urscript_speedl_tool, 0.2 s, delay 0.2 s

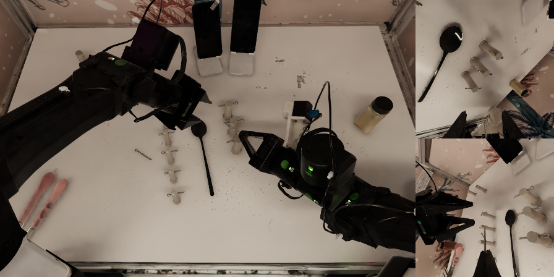R 73 539 272, -65 31 69, 57 81 17, 3. L -17 543 338, 57 79 22, 51 -55 66, 40. Camera 700, -1 90 44, 100 1 0

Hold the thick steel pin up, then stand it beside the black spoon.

speedl(in_tool([0.000, 0.000, 0.000, 0.00, 0.00, 0.00]), a=5) # right
rq_move(255) # right
speedl(in_tool([0.176, -0.121, -0.037, -0.22, 0.25, 0.98]), a=5) # left
rq_move(141) # left
